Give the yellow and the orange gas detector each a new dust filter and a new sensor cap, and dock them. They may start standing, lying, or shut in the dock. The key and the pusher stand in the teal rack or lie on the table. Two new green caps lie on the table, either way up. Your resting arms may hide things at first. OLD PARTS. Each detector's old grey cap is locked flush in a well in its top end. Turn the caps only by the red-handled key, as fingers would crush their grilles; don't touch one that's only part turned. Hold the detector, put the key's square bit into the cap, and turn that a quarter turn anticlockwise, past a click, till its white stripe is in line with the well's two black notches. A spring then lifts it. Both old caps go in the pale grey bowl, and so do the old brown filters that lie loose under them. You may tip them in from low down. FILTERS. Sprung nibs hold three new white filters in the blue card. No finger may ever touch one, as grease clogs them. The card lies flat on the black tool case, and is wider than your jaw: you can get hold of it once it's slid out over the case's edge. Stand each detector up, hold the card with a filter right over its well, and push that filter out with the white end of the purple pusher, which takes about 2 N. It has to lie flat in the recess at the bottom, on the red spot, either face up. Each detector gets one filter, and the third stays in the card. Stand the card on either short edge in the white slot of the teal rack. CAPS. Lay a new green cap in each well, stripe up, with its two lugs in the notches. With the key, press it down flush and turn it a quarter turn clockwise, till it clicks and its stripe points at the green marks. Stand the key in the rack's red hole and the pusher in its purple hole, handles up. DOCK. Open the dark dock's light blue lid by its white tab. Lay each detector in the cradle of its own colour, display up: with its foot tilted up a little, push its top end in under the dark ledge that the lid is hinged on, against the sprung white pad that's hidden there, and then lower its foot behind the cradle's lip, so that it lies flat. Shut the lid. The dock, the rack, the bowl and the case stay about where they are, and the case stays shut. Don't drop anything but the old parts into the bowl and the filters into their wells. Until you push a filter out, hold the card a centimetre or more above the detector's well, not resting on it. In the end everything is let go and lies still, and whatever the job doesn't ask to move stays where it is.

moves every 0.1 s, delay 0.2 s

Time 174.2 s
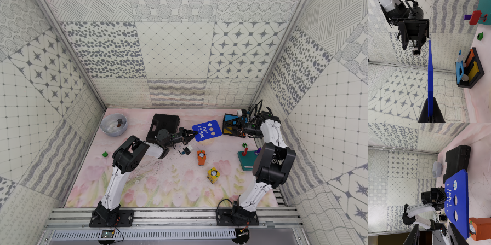C551 R549663378408519534521598504038 L516682377596482520518598502003

R505535501
R504535502498499501500
R497525503
R490517505
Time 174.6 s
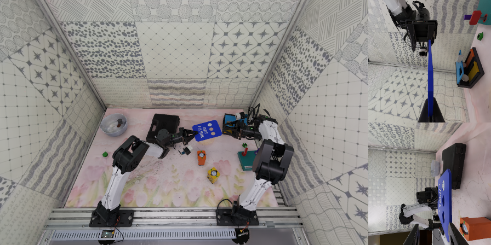C551 R549670378407519532520598502038 L516682377596482520518598502003

R490509503
R488501505
R489494506504501499500
R489493505503501499500
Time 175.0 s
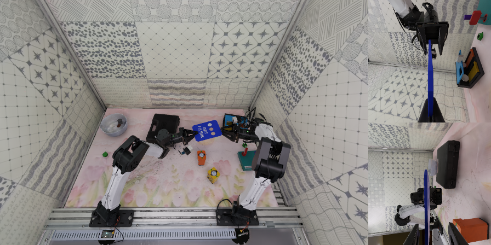C551 R547678379407519531519598499038 L516682377596482520518598502003

R492494504
R494495504
R494497503
R491497502
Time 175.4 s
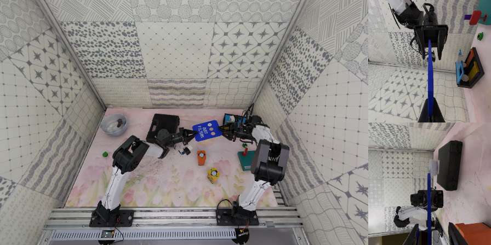C551 R544678381407518531519598500038 L516682377596482520518598502003

R490495502
R492495503503501499500
R496495503503502498500
R499495502503502498500
